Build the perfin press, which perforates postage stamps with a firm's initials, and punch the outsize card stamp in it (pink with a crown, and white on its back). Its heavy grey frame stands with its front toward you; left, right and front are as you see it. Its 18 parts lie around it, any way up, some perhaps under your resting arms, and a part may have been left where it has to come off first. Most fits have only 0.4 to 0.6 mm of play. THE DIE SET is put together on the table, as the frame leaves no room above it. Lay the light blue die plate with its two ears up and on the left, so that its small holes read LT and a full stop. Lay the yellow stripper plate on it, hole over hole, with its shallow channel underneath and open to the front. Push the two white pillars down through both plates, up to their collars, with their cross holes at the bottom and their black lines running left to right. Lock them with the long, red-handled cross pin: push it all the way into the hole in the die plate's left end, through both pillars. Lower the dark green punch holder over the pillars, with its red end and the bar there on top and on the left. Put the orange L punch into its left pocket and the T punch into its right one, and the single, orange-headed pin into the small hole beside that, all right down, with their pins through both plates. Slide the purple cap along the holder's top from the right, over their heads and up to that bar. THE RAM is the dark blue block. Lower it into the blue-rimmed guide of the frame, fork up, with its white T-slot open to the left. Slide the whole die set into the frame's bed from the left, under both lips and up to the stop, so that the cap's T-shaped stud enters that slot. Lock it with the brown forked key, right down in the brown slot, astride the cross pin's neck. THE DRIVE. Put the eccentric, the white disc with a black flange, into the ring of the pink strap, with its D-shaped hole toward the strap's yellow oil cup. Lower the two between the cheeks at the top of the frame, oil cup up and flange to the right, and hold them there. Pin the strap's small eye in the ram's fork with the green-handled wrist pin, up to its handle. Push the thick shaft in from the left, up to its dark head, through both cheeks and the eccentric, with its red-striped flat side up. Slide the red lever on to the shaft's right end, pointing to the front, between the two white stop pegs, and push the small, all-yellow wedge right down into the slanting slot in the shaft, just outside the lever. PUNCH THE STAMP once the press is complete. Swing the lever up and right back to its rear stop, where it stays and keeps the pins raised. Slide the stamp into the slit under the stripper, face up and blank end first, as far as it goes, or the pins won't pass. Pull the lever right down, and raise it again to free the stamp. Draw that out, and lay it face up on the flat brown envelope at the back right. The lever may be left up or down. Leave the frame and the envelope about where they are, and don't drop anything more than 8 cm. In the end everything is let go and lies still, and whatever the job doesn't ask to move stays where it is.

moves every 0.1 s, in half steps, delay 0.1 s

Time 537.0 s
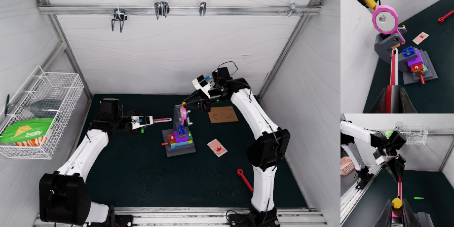C550 R513637374403517481481502598014 L481660369582541540511558419022

R504502508
R502504505
R503502503
hold
hold
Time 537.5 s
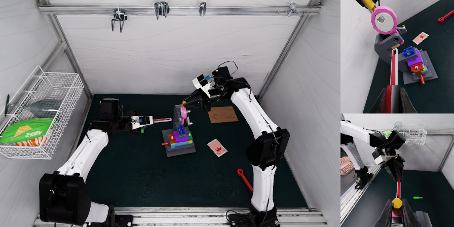C550 R514637375403518481481502598014 L481660369582541540511558419022

hold
hold
hold
R500500500502502501490
R499502502
R500504500
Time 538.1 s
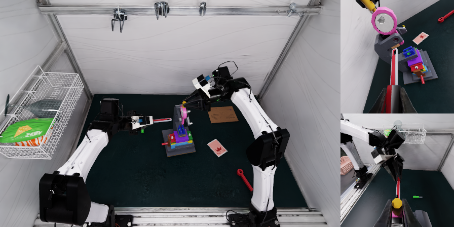C550 R514639376403519482482502598014 L481660369582541540511558419022

R501494496
R502492494
R503490492
R503492491
R503492491
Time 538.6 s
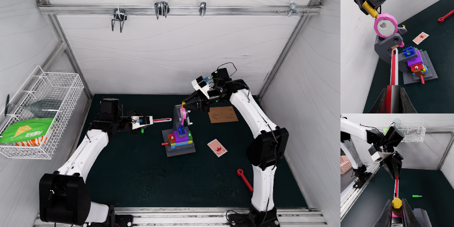C550 R513640377403518482482502598014 L481660369582541540511558419022

R504492489
R504490489
R502490488
R502490488
R503486486
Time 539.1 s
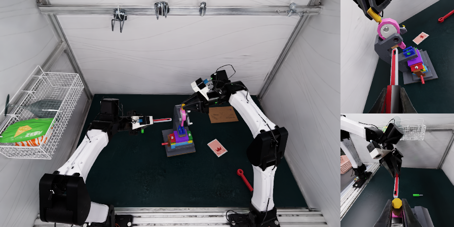C550 R513643377403519482482503598014 L481660369582541540511558419022

R503484486
R503480486
R502478488
R502478488
R502478488
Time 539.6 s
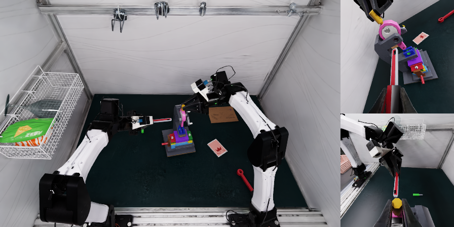C550 R513644377403519482482503598014 L481660369582541540511558419022

R502480488
R503484491
R501492496
hold
R499506502
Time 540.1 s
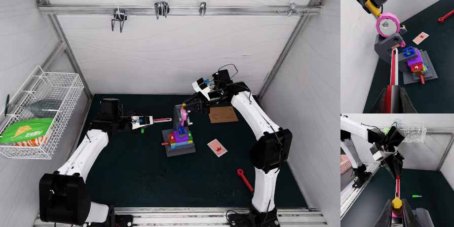C550 R514640375403518483483500598014 L481660369582541540511558419022

R499506502
R499506502
R499506502
R499506502
R499506502
R499506502
R499506502
R499506502
R499516502
R499528502
R499534502
R499526502
R499510502506500500490
